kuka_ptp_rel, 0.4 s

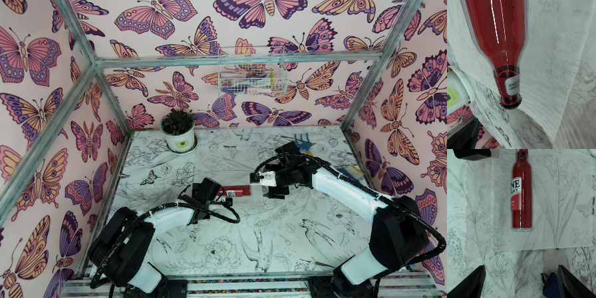R joints 28 91 68 -38 -15 -64, 322 -84 135, 29 46 -84, 94 1 33, 74. L joints -35 88 42 -13 -25 62, 317 163 52, 62 7 -78, -79 3 -62, 90. Camera -121 65 889, 64 0 -77, -2 -100 -2

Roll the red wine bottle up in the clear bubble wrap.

R: PTP_REL {A1 0.00, A2 0.00, A3 0.00, A4 0.00, A5 0.11, A6 0.00}
R: GRIP(75.4)
L: PTP_REL {A1 5.57, A2 10.65, A3 19.58, A4 -21.77, A5 9.38, A6 1.30}
L: GRIP(90.6)
